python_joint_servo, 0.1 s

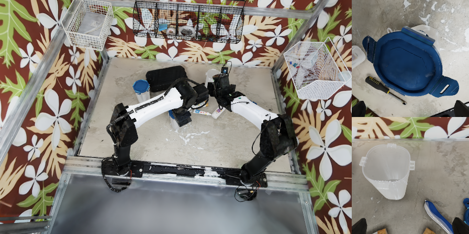R joints 27 95 65 -11 27 18, 439 -160 160, 80 -10 -59, -8 -100 6, 93. L joints -54 106 103 -88 -18 -2, 243 64 180, 24 21 -95, -76 -57 -32, 93. Camera -178 43 944, 47 2 -88, 7 -100 2
right.servo_j([0.474, 1.658, 1.142, -0.193, 0.477, 0.313])
right.gripper.move(0.093)
left.servo_j([-0.939, 1.857, 1.791, -1.529, -0.321, -0.027])
left.gripper.move(0.093)

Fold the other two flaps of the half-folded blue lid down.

right.gripper.move(0.094)
left.servo_j([-0.950, 1.834, 1.773, -1.486, -0.274, 0.036])
left.gripper.move(0.094)
